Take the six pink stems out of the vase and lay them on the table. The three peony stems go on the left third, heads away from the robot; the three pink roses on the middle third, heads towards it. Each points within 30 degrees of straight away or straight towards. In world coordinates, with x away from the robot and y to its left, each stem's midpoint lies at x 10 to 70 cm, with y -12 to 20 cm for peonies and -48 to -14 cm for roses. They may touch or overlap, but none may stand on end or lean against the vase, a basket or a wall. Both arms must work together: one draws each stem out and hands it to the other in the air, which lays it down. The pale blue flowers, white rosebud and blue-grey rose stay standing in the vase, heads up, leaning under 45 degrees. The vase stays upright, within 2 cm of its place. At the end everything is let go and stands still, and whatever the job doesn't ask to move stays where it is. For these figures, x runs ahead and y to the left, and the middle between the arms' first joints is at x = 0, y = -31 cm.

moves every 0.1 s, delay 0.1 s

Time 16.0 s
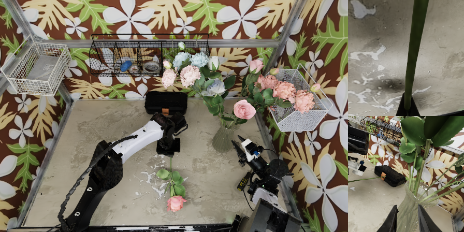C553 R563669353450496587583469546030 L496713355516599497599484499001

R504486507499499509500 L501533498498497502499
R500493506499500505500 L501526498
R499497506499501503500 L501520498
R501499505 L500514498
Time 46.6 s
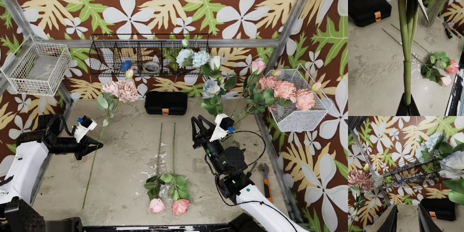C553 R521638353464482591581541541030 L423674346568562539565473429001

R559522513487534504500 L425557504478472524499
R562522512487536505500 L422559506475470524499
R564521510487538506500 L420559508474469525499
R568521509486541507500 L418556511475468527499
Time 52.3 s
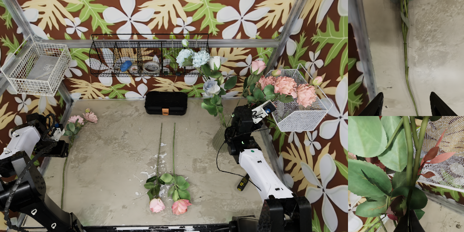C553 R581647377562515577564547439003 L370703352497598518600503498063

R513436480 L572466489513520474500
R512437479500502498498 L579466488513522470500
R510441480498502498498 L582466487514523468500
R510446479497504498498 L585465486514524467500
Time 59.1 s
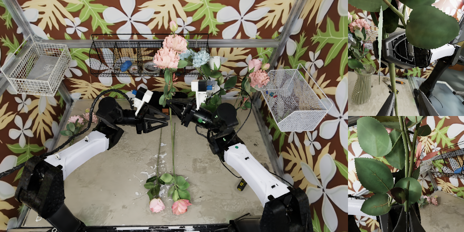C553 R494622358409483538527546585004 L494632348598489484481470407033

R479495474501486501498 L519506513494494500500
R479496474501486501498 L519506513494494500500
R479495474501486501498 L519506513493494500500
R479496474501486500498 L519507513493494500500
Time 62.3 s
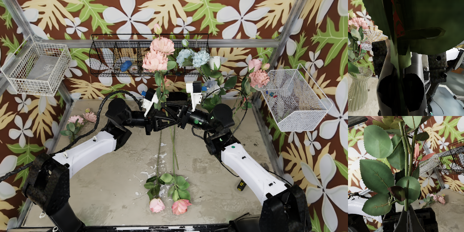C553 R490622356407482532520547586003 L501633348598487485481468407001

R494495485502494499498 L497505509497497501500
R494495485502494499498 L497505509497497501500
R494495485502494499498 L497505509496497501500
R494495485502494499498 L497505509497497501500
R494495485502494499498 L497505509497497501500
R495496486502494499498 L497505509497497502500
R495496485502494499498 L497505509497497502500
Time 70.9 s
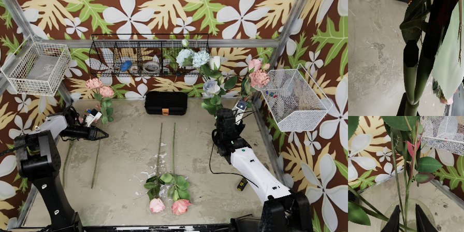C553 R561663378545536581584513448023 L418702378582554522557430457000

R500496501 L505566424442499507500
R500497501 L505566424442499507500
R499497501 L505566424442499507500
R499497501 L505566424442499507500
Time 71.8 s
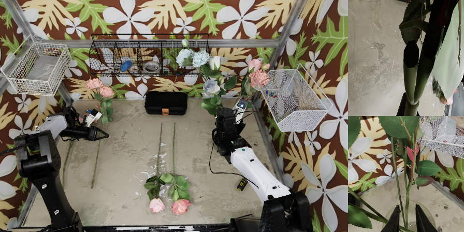C553 R561662378546535582584513447023 L418702378582553522557430457000

hold
L500504497
L500506495496500501500
L500506495496500501500
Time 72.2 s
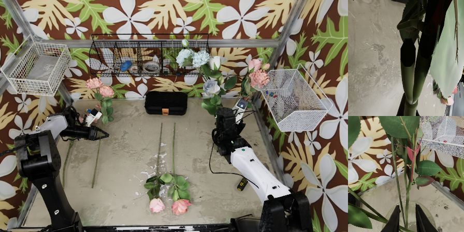C553 R561662378546535582584513447023 L419702378582553522557430456000

L499506494495500501500
L499503492495499501500
L500500490495500501500
L500495487495499501500
L500490484495499501500
L500487482496499501500
L500486482496500501500
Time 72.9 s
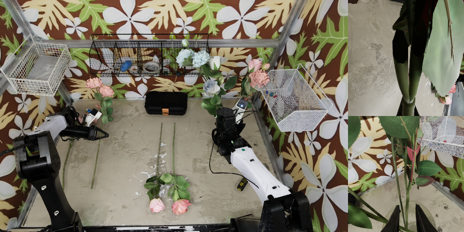C553 R561662378546535582584513447023 L419699376582553522557430458000

L500486482497500501500
L500485482
L500484481
L500483481
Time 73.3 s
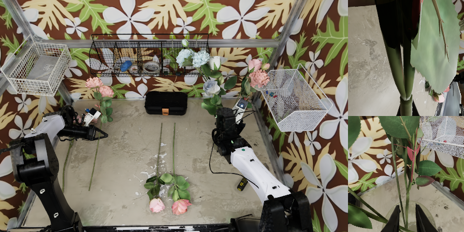C553 R561662378546535582584513447023 L420695373582554522558428461000

L500481479501503501500
L499479478501503501500
L500475473502504501500
L501472468503504501500
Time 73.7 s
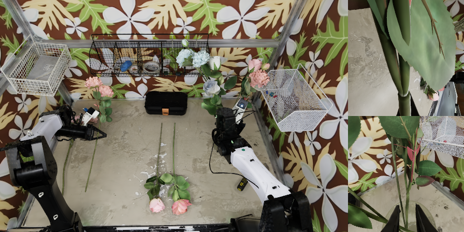C553 R561662378546535582584513447023 L420690371581554522558427464000

L502472461503505502500
L503475454503506502500
L505481450502506501500
L507488445500508501500
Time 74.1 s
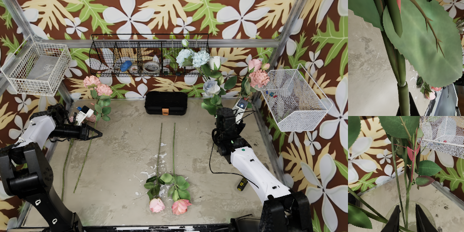C553 R561662378546535582584513447023 L417683367579554529561430462001

L510494444497509500500
L512497441493510499500
L514499443492510499500
L514498444491510499500
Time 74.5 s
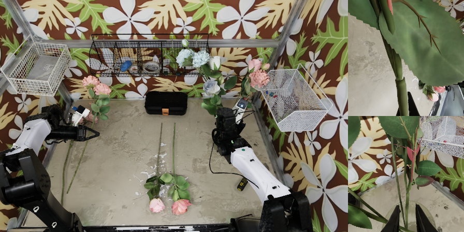C553 R562662378546535582584513447023 L416681366578553533563434459001

L515498444490511498500
L516498443489511498499
L516498443489511498499
L516498443489511498499
L516498443489511498499
L516498444489511498499
L516498444489511498499
L516498444489511498499
L516498444489511498499
L516499444489511498499
L516499444489511498499
L500500500500500500499
hold
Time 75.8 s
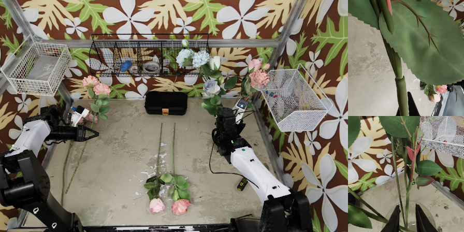C553 R561662378545536582584513447023 L416681366577553535564435458001

L501501502
hold
L502501500501503500500
L502501499502503500500
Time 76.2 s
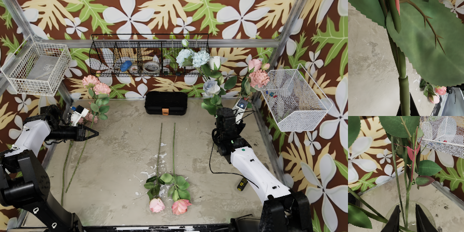C553 R561662378545536582584513447023 L415681367577554535564434461000

L502501499502503500500
L503501499502503500500
L503499501502503500500
L504497503502503500500
L504496505502503500500
L505495506502503500500
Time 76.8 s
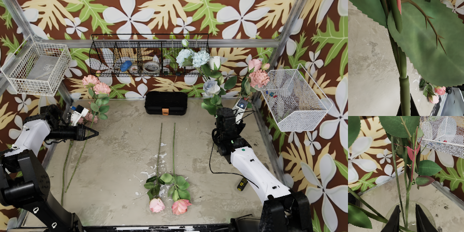C553 R561662378545536582584513447023 L415681367577554535564433462000

L505497506504503501500
L505497506506503501500
L505498505508503501500
L505498504510503501500
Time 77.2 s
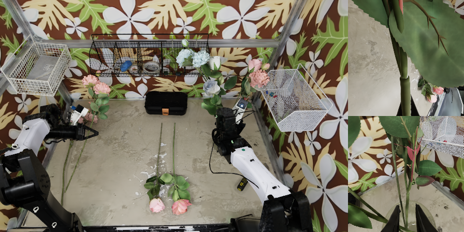C553 R561662378545536582584513447023 L415680367577554534564432463000

L505498504511503501500
L505496502512503501500
L506493500512503500500
L506491499511503500500
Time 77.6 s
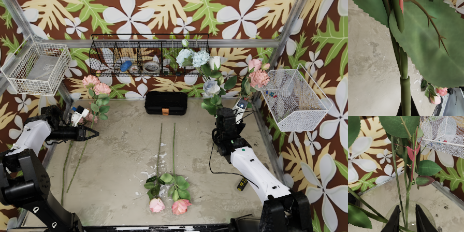C553 R561662378545536582584513447023 L415683368576554536565435460000

L506488498510503500500
L506486498509503499500
L506486497508503499500
L506487497508503499500
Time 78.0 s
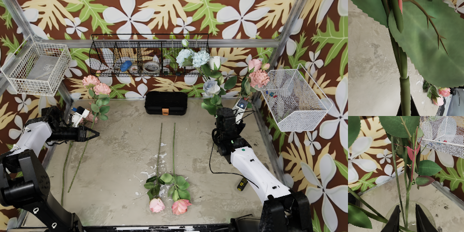C553 R561662378545536582584513447023 L415683368576554537565436459000

L506487498508503499500
L506487498507503499500
L505488498507503499500
L505489499507503499500
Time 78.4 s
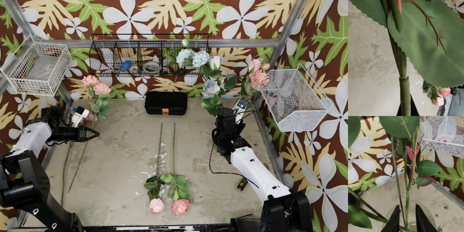C553 R561662378545536582584513447023 L415683367576553537565436459000

L505489499507503499500
L505490500506503499500
L504491500506503499500
L504491500506503499500
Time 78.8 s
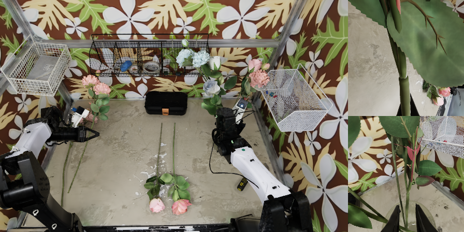C553 R561662378545536582584513447023 L415682367576553537565437458000

L504491501506503499500
L504492501506503499500
L504493501506503499500
L503493502506503499500
L503494502505502499500
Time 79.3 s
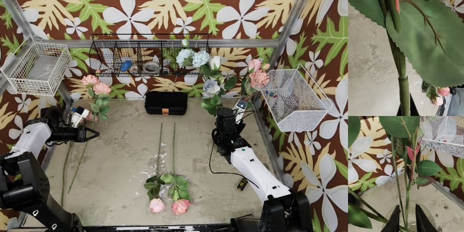C553 R561662378545536582584513447023 L416682367577552537564436457000

L502494502505502500500
L502495502504502500500
L501496502504502500500
L501496503504501500500
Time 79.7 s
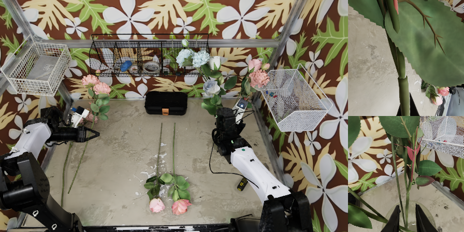C553 R561662378545536582584513447023 L416681366577552537564436457000

L501497503503501500500
L501497503503501500500
L500497503
L500497503
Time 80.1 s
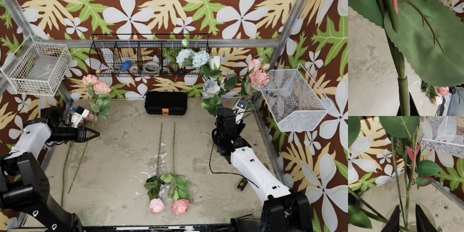C553 R561662378545536582584513447023 L416681366577551537563436456000

L500498503
L500498503
L500498503
L500498503
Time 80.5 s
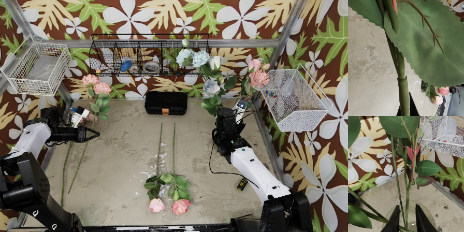C553 R561662378545535582584513447023 L416681366578551537563437455000

L500498503
L500498503
L499498502503500500500
L498499501504500500500
L498499500506500500500
L497500500508500500500
L497499499509500500500
L498497498510500500500
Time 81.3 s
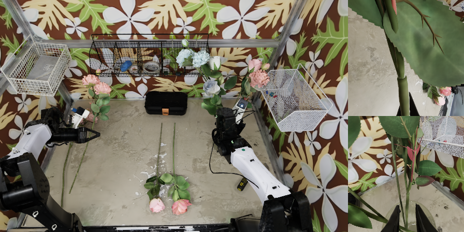C553 R561662378545535582584513447023 L417682366577550539563439452000

L498494497511500500500
L498493496511500499500
L497492497511500499500
L497492497512500498500
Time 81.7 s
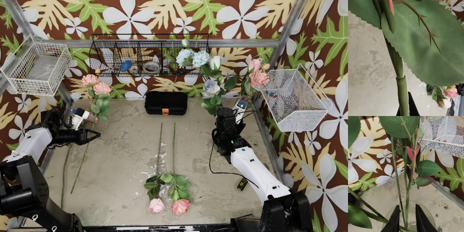C553 R561662378545535582584513447023 L417682366576549543565444449001

L497490498512501498500
L497489499512501498500
L497489499511501498500
L497489500511501498500
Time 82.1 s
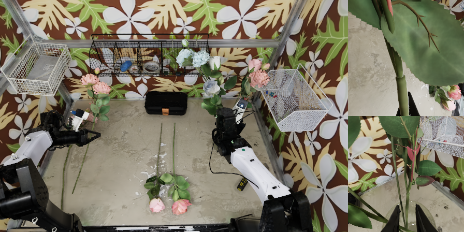C553 R561662378545535582584513447023 L418679367578543546563451439000

L493499499501497498500
L489519499488493497500
L487530499480490497500
L486532499478489497500
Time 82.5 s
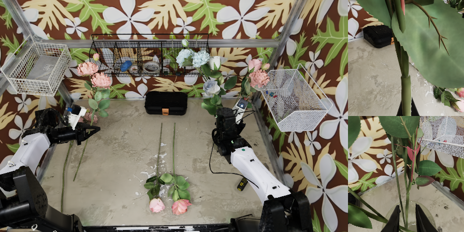C553 R561662378545535582584513447023 L420671366581534548558466426000

L488530500478489497500
L488526501480490498500
L490518500484491499500
L493510500489493499500
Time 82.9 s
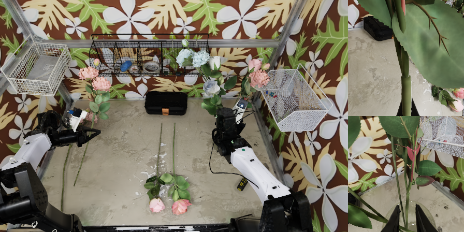C553 R561662378545535582584513447023 L418678366579538548561455434000

L496505499493496499500
L498502500496498499500
hold
hold
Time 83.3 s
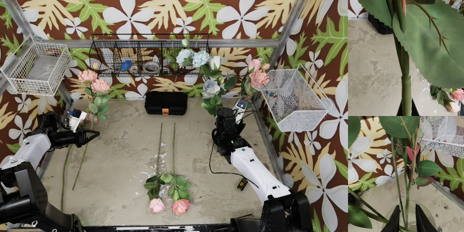C553 R561662378545535582584513447023 L417679366578540548563451440000

L500498501
L500498501
L500498501
L500498501
L500497501
L500497501
L500497501
L503500489
L506502477501500500500
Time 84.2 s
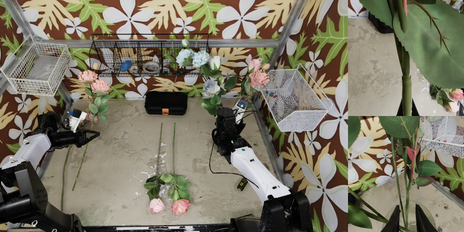C553 R561662378545535582584513447023 L417680366578541548563450440000

L511510460498499500500
L515513450497499500500
L515526462489496501500
L512540479481493501500
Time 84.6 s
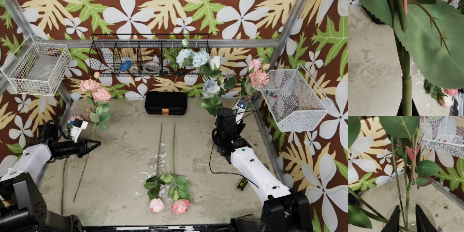C553 R561662378545535582584513447023 L421684353578542546562446444000

L508553500473491501500
L506560513468490500500
L501562520467490500500
L498557523468490501500
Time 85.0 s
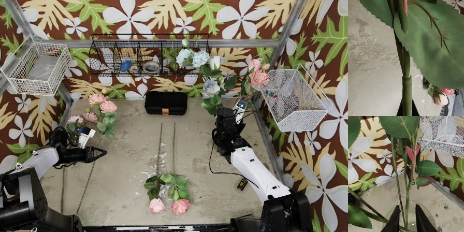C553 R561662378545535582584513447023 L423703353577553536564429469000

L496542522478492502500
L498532517486494502500
L500524510491496502500
L501520508495497502500
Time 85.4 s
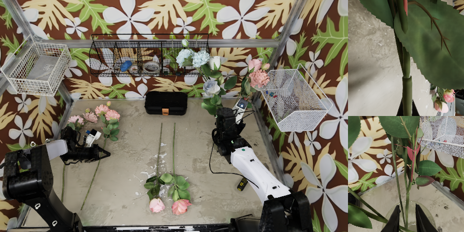C553 R561662378545535582584513447023 L422715359575560529565425488000

L501515507497498502500
L501512506
L501508505
L502505504
